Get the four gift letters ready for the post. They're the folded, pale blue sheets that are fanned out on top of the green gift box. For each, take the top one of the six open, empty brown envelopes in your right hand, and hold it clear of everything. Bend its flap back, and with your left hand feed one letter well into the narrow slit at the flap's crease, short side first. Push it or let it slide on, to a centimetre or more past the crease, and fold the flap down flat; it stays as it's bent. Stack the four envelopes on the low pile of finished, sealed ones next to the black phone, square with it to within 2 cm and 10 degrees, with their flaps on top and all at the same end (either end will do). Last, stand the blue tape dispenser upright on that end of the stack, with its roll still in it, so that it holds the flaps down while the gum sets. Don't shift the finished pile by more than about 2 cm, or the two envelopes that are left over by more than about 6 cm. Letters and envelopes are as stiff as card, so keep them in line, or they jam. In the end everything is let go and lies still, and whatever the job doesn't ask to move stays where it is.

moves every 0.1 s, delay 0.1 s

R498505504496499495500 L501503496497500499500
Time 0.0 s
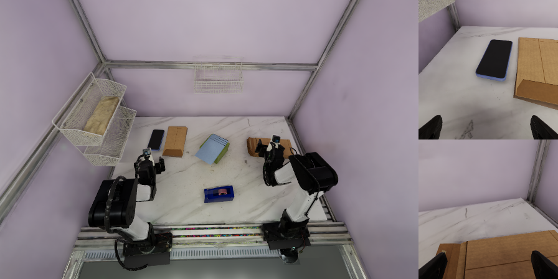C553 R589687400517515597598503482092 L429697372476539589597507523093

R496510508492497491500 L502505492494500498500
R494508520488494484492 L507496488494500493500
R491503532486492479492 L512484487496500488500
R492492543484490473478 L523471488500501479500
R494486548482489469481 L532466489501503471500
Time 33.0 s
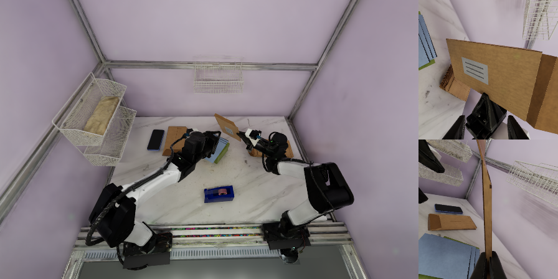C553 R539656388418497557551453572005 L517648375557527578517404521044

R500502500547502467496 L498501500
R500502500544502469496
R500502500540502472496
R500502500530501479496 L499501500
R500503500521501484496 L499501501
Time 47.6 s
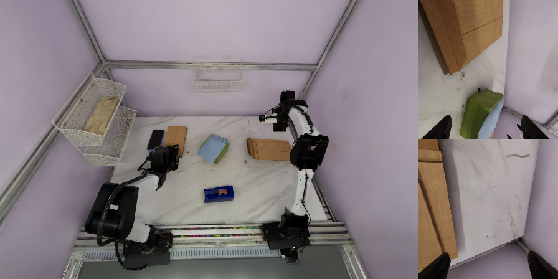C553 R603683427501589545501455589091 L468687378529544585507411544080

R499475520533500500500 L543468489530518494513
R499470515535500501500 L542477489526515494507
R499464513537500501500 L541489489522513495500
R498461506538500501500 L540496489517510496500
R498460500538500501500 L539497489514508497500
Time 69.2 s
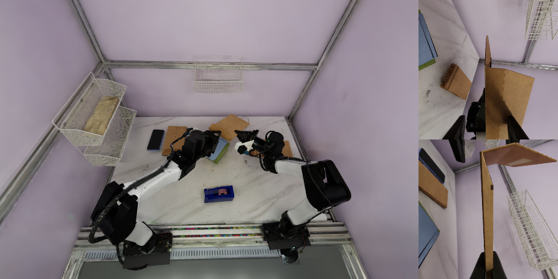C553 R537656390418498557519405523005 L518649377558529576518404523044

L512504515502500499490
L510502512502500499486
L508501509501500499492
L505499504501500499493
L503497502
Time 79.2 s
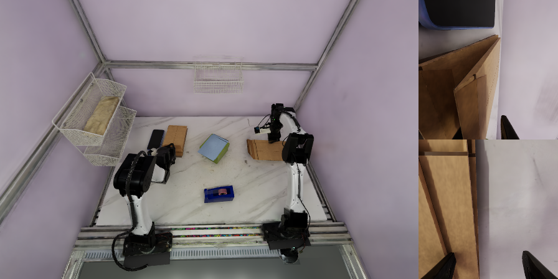C553 R603710422499599513503487599073 L454701398504537593501407537036

L500512492481500500508
L500514491481500500505
L500514489481500500500
L500512487482500500500
L501509486483500500500
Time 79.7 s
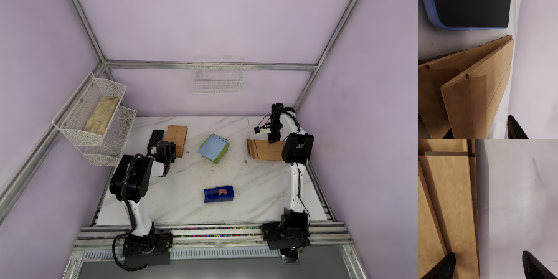C553 R603710422499599513503487599073 L454703398503553585502415553044

L500507485485500500500
L500506483486500500500
L501505483486500500500
L501503483487500499500
L501500485489500499500
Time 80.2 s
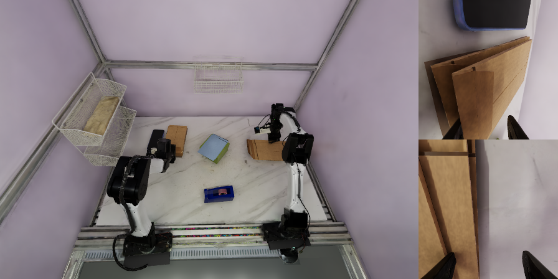C553 R603710422499599513503487599073 L453705395502564576502424564044

L501499486491500499500
L501499488493500499500
L502499490494501499500
L502498492495501499500
L502497493497501499500
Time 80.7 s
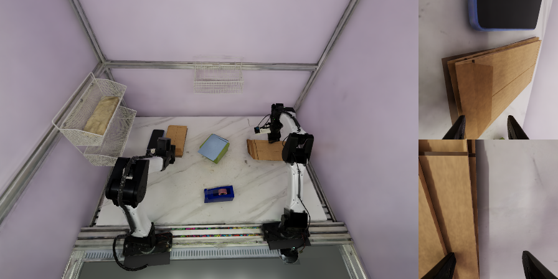C553 R603710422499599513503487599073 L453705393502569572502428569044

L501496494
L501497494
L501498495
L501501496
L500503496
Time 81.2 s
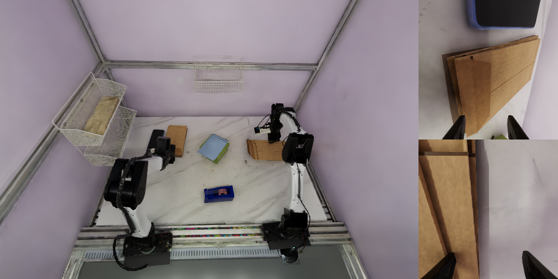C553 R603710422499599513503487599073 L454704392503570572502428570044

L500502498
hold
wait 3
R500494501 L500499496499499500500
R500488502502500500500 L499497493
R500475504505500500500 L502487490500500500500
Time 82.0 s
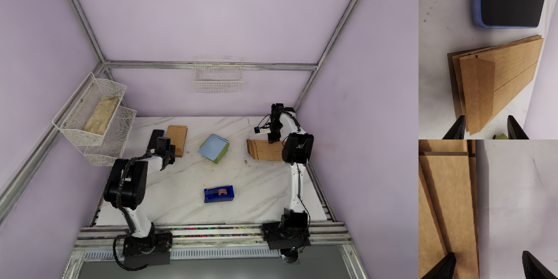C553 R603710423499599513503487599073 L454703391503571571502429571044

R500465505508500500500 L505479488502501500500
R500454509511500499500 L512472486506505499500
R500450512514500499500 L517469484509508497500
R501450517518500499500 L526473483513512496513
R501450521521500499500 L532474484517515496513
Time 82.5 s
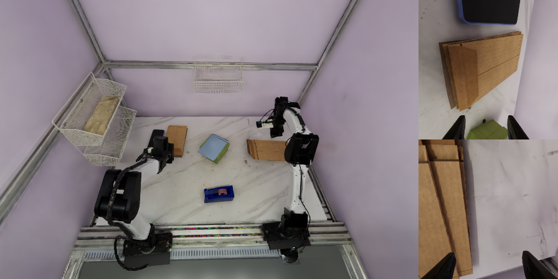C553 R603695425500597525503475597073 L455692387506565576501424565047

R500460523524500499500 L537475487521517496519
R500468525526500499500 L540472490524518495513
R500482522527501499519 L543470493527519494519
R500489523528501499519 L546468493529519494513
R500491518530501499510 L548470493529519494519
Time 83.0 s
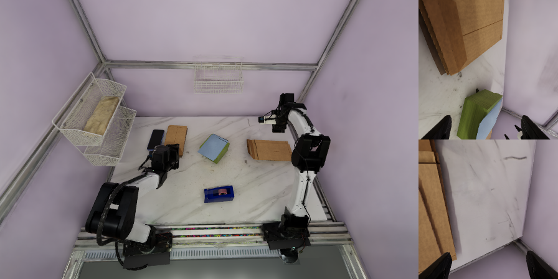C553 R602685427501587549502451587091 L469686379528544585506411544080

R499487517532501499500 L548471492529519494513
R498481510533501499500 L547481493526516495507
R498476507535501499500 L545493492522514496500
R497473498535501500500 L544500492517511497500
R496473492535501500500 L542500492514509497500
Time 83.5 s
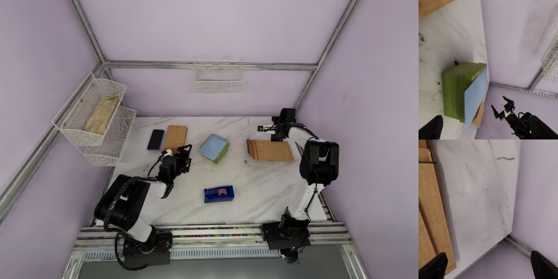C553 R602688420502571571500429571091 L486685375547523585507403522092

R496472484535501500500 L538498493512506498500
R496471478535501501500 L533500493509503499500
R496472470534501501500 L522501496506501499500
R496473464534501501500 L514501499505499500500
R495484458529501501500 L506499502504498499500
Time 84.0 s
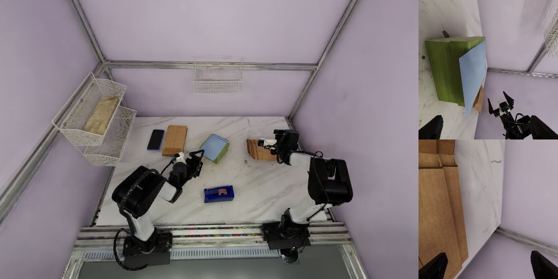C553 R600689402502548588500412548091 L499686371555517582507401516092

R495495453524501502500 L504498503504498499500
R496501457519501502500 L504498503503499500500
R496502463515500502500 L503499502
R497492481514500502500 L503500502
R498485494514501502500 L504500502
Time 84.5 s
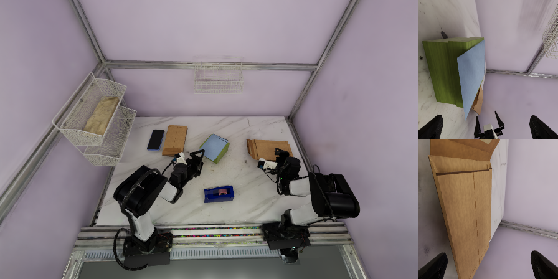C553 R598699380502539592500408539091 L499686371553516583506401515092

R500485504513501502500 L504500502
R500495506510501502500 L503499501
R500507504505501502500 L501498501
R500512503503501502500
R500506504504501502500
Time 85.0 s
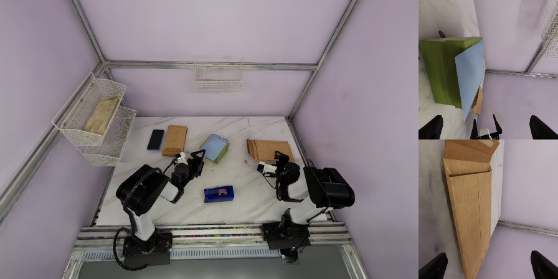C553 R598700380501534594500406534091 L500686371553514583506401513092

R500503504504501502500
R500497505505501502500
R500496504504501502500
R500496503503501502500
R500498503502501502500
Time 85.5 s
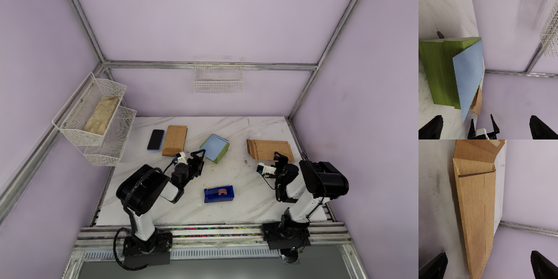C553 R598702380501533594500406533091 L500686372553514584507401512092

R500498503502502502500
R500498503502502502500
R501498503502502502500
R501499502
R501499502
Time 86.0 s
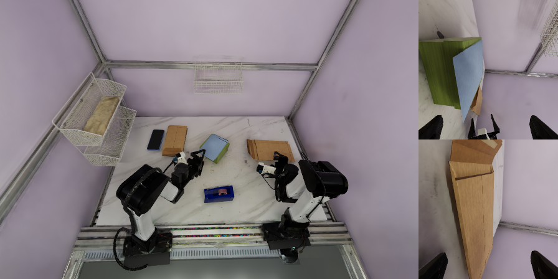C553 R598702380501532595502405532091 L500686372553514584507401512092

R501499502
hold
hold
hold
hold
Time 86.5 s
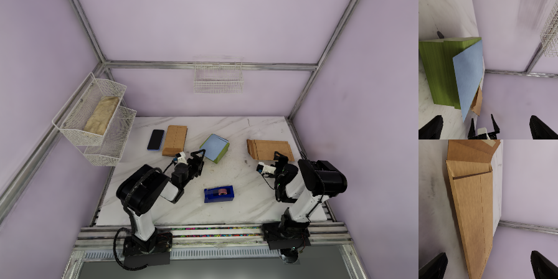C553 R598701380502531595502405531091 L500686372553514584507401512092

hold
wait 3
R499501501 L500501501
R499502502 L500502502500500499500
R498505503 L501505505
R498508504499499499500 L501507508
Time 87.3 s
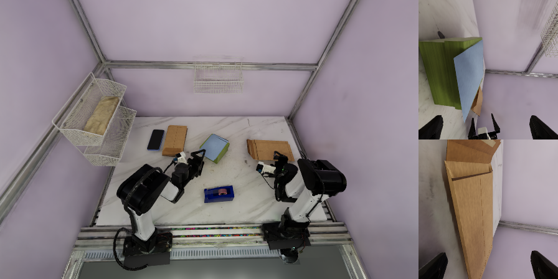C553 R598702381502532595502405532091 L500688372553515583507401514092

R498506504 L503504514
R499502504500500500500 L506500517502500499500
R500499506 L508495517503500498500
R500500507500500500500 L507494516
R501502511 L504497511
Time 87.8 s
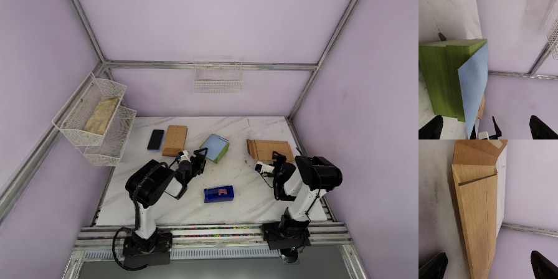C553 R597704383501532595502405532091 L503689378553514584507401513092

R501503514 L502499507
R501505516 L500501503
R501506517 L499502501
R501505513498500500500 L499502501
R500504509 L499502501
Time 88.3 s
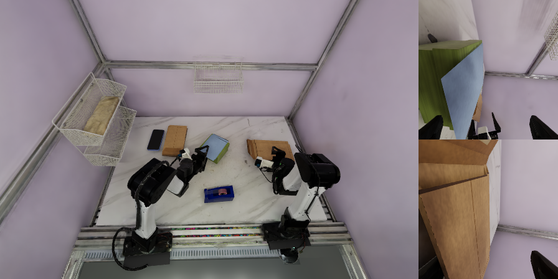C553 R597702391501530596502404530091 L504689380553513584506401512092

R500504502498500500500 L499502501
R500503500500500500500 L499502500
R500503497
R500503497
R500500497501500500460 L499500500500500500460
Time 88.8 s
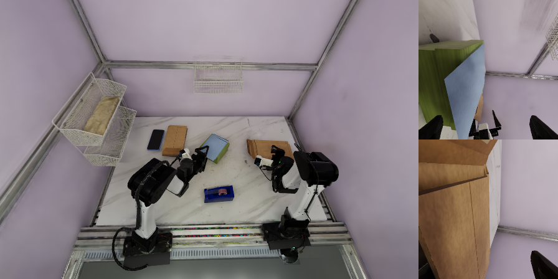C553 R597703392501530596502404530091 L504689380553514584506401512092

R500500497500500500460 L499500500500500500460
R500502496500500500460 L500500500500500500460
R500502496500500500460 L500500500500500500460
R500502496499500500460 L500500500500500500460
R500502497499500500477 L500500500500500500475
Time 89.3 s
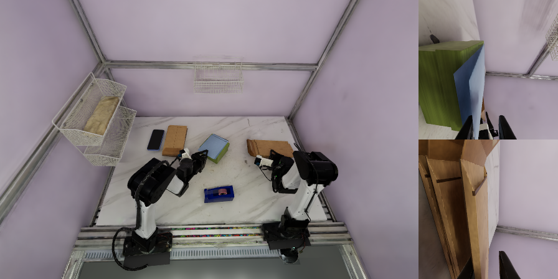C553 R597703392501529596502404529006 L504689380553514584506401512007

R500501498500500500495 L500500500500500500494
R500500499500500500495
R500500499500500500495
hold
R500501498497500500496 L500500499498500501500
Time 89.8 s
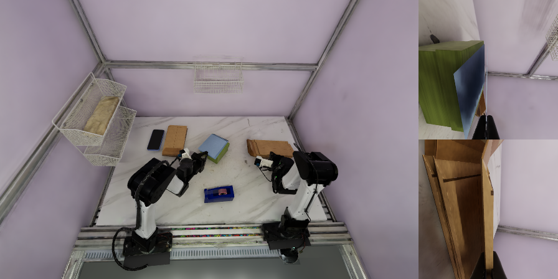C553 R597703391501529596502404529005 L504689380553514584506401512001

R500503496495500500495 L500501499496500502500
R498489498496499500496 L500488499497500501500
R496475499498498499495 L500472499
R494464501503494499495 L500461497500501500500
R492463503505490498495 L501453497503501498500
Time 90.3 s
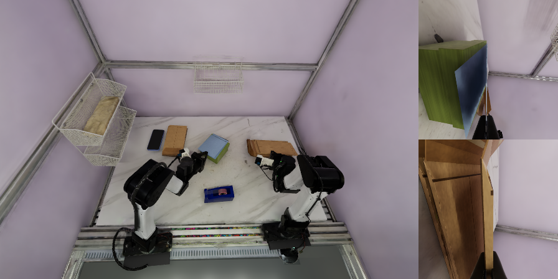C553 R597695391500528596502404528005 L504686379553518583508402516001

R486474503505484496495 L500458493503501498500
R481479504506480494495 L499467488502502499500
R466476506509475493495 L498474481
R452471508511471493495 L497477475
R436464510514468492495 L494482468500502500500
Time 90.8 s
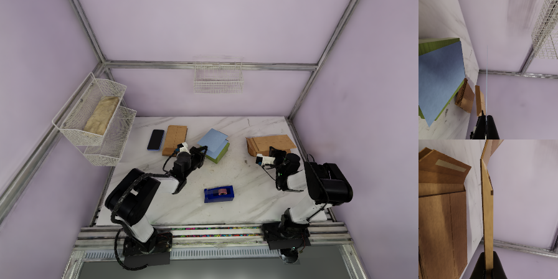C553 R591690392484523596494403523005 L503673377554514583506401512001

R424460509516466492495 L493486463
R416460505517465492495 L492489458499502500500
R416462502517466493495 L491490455
R422466497516467493495 L490489453500502500500
R427470494515468493495 L489489452
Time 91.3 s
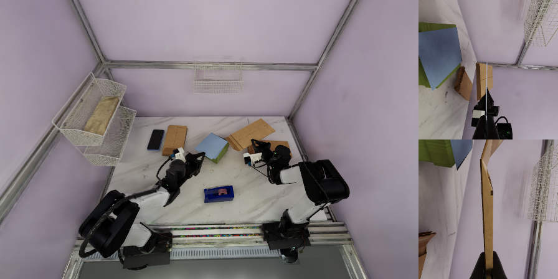C553 R560677394446509583482402499005 L500666362558513581506401511001

R442474490514471493495 L490492460500501499500
R454479488512474494495 L491495468500500499500
R471489489508481495495 L493503483
R482495491505486495495 L495508491
R489499494503491496495 L497507495
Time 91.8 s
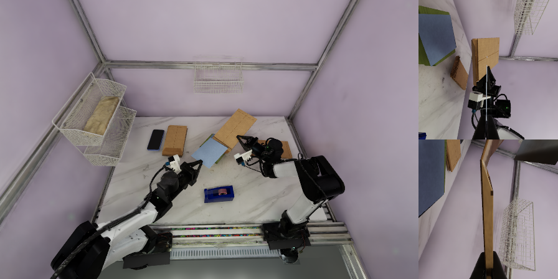C553 R541667391423501563481404478005 L498661349560509579505400508001

R493499497502494497495 L497506496
R495498500501496498495 L498503496
R496498501501497499495 L497502496
R497498502 L498500497
R497498502 L499498498
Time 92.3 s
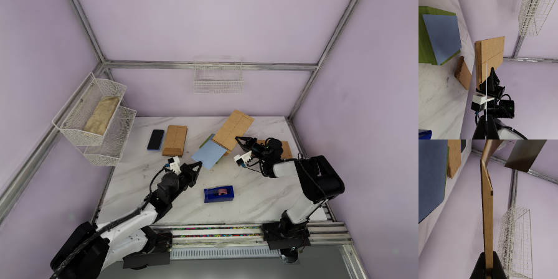C553 R540667390419501559481405475005 L497663348559511580506401510001

R498498502 L499499500
hold
hold
R500502500
hold
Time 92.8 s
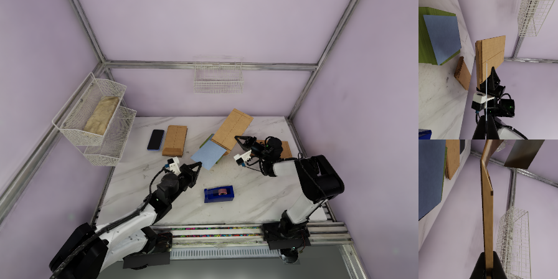C553 R539667390418501558480405474005 L497663348559511580505401510001

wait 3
R500500500499501500495
R500499500498501501495
R499499500496501504495
R497498500494500506495
R496498500490499510495
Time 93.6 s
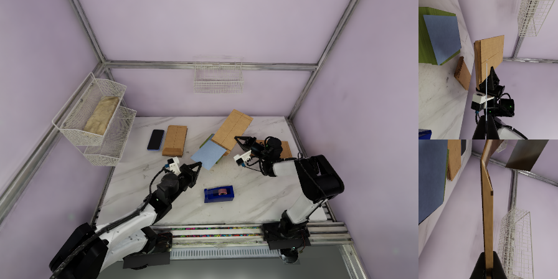C553 R538667390418502558482404477005 L497663348559511580505401510001

R495499500487499512495
R496498500486499514495
R496496500486499515495
R498495500487500514495
R498495500488500512495
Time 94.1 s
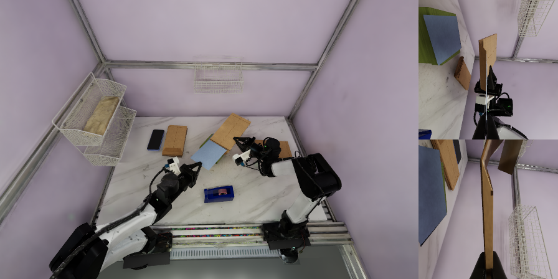C553 R537669390418501557493401492005 L497663348559511580505401510001

R499494500492500510495
R499495500494500508495
R500495501497500505495
R500496500498500504495
R500495500
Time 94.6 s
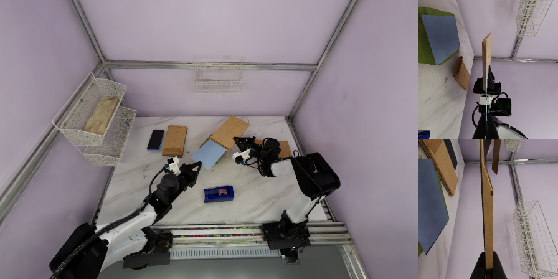C553 R537669390418500557501400502005 L497662348559510580505401509001

R500495500
R500496500
R500497500
hold
hold
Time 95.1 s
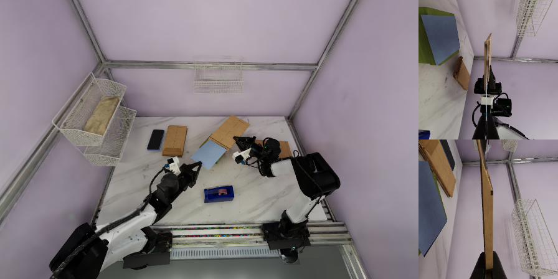C553 R537668390418499557504400503005 L497662348559510580505401509001

hold
L501500501
L502499502501500500500
L505498505
L507497509
L509495513502500499500
L512493516
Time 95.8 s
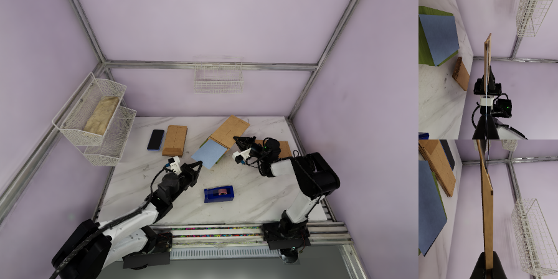C553 R537668390418498557504400503005 L498663350559510580504400509001

L515493520503500498500
L517492523504500497500
L519495526505500497500
L521496528505500497500
L520497526504500497500
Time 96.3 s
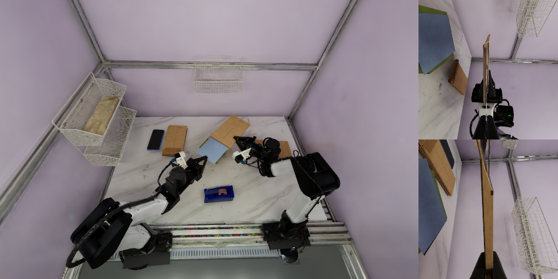C553 R537668390418498558504400503005 L505664359559507580503400506001

L518498524503500497500
L513497517503500498500
L510497513
L506496508
L504496506
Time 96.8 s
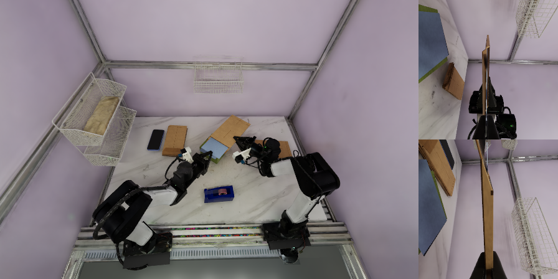C553 R537668390418498557504400503005 L509665365559504581502400504001

L503496504
L503496504
L503496504
L503496504
L503496503
L502496502
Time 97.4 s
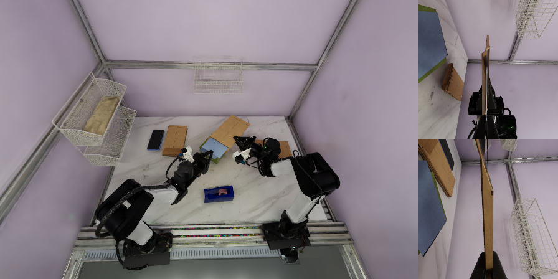C553 R537668390418498557504400502005 L510665365559504581501400504001

L501497501
L501497500
L501497500
L501497500
L501498500
L500497500
L500498500
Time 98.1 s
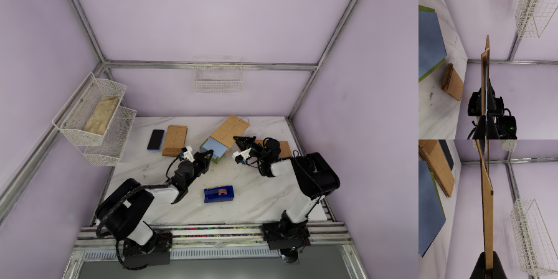C553 R537667390418498557504400502005 L510665366559504581502400504001

L500498500
L500498500
L500498500
L500498500
L500498500500501499540
L500498500500500499540
L500499500500500499529
L499501499500500500506
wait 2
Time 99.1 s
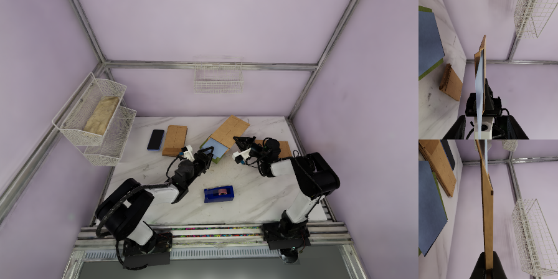C553 R537668390418499557504400503005 L510664366559503581501400503044

hold
L499501499
L497502497
L496503495
L492502489
L488502484
L488499484
R500500500 L491498488
